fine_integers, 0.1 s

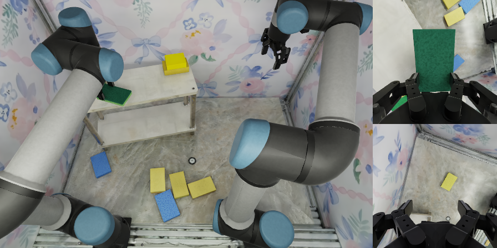R 560 -318 451, 1 0 -100, -95 -32 0, 85. L 431 299 412, -1 0 -100, -94 34 1, 53. Camera -147 -28 1034, 57 3 -82, 3 -100 -2
56024,-31800,45051,25517,-18324,109,8450,43069,29948,41221,18033,-25640,-52,5328

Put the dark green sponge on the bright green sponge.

56026,-31799,45045,25521,-18322,114,8500,50786,39450,41875,23227,-21042,-29,4171
